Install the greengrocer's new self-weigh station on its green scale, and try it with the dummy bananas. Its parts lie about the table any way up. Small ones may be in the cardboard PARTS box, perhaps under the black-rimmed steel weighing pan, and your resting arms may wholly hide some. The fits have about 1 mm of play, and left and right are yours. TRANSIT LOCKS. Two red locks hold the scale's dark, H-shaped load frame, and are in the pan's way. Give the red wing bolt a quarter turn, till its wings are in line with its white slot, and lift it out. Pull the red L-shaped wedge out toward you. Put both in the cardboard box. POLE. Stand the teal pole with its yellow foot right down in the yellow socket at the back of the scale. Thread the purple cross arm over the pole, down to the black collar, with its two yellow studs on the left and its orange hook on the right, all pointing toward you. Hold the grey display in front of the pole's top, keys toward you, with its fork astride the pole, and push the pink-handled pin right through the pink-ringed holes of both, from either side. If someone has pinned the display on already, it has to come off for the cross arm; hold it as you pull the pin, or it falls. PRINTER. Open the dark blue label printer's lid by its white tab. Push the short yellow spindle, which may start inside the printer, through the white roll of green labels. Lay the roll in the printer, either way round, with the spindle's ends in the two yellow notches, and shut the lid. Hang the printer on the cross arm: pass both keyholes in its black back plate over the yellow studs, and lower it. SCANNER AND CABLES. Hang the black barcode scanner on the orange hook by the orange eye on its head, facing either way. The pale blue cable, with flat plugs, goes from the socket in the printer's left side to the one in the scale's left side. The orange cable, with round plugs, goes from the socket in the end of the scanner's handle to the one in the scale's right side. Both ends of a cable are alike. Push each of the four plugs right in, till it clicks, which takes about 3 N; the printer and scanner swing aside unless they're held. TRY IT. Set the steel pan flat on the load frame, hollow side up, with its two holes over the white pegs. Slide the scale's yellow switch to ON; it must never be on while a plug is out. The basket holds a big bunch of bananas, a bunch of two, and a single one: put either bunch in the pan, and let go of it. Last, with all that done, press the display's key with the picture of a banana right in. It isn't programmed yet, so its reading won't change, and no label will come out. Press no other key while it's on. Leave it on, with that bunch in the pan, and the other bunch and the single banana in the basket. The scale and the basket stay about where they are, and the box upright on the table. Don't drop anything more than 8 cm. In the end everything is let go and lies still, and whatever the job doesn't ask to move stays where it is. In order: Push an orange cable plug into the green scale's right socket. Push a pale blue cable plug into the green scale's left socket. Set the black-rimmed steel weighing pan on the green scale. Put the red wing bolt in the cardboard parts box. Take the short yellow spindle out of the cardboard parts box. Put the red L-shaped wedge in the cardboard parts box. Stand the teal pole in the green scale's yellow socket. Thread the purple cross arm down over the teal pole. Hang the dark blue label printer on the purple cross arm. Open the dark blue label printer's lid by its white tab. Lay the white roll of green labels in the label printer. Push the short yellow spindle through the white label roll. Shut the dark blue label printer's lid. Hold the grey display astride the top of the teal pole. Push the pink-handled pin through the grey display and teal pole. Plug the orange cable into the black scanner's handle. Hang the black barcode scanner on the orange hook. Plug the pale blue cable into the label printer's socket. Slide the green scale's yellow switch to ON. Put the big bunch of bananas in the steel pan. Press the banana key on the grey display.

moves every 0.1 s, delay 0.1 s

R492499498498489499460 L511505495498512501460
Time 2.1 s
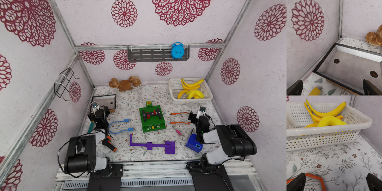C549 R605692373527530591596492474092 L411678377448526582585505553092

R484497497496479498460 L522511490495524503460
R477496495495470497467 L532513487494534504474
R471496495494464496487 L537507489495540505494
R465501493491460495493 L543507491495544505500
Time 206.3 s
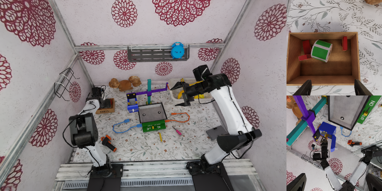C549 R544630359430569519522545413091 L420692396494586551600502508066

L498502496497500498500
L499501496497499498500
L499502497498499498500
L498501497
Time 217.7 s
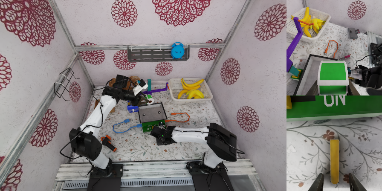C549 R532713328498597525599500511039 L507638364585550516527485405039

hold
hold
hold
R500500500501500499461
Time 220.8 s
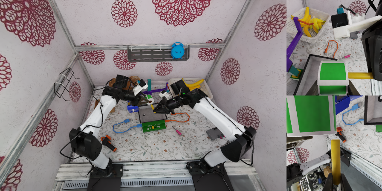C549 R515642345419558494558581497011 L507638364585550516527484405040

R497480498502497507490
R497480498502497507490
R497483498502498506490
R498490499502499504490
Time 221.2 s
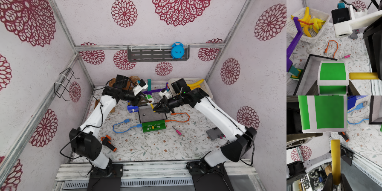C549 R514638345416554494554584499011 L507638364585550516527484405040

R499495499
R500496499
R501498499
R501498499
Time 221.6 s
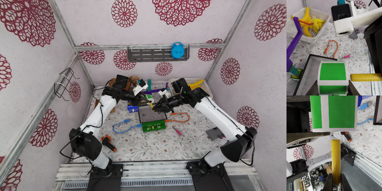C549 R514637345415552493553585500011 L507638364585550516527484405040

R502499498
R502499498
hold
R501502500
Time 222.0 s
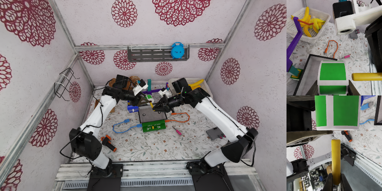C549 R514636344415552494552585501011 L507638364585550516527484405040

R500504501
R500504501
R500504501
R500503501
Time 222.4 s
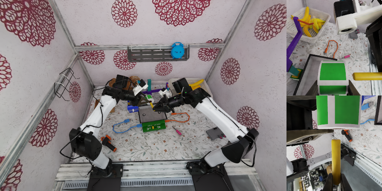C549 R514636344415552494552585501011 L507638364585550516527484405040

R500503501
R500502501
R500502501
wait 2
R500502504
R499502506500501498490
R499502506
R499502506
R499500504
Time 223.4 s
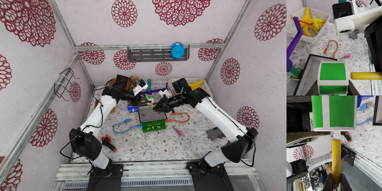C549 R514637345415553494553585500011 L507638364585550516527484405040

R499498503
R499497503
R499497503
R500499502
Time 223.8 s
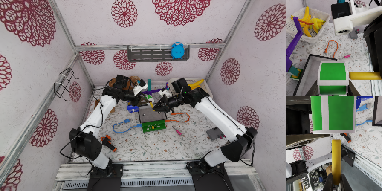C549 R514637346415553495553585500011 L507638364585550516527484405040

hold
hold
hold
hold
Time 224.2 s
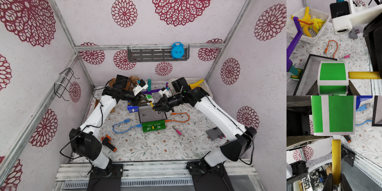C549 R514637346416554495554584499011 L507638364585550516527484405040

hold
hold
R499499503
R498500505
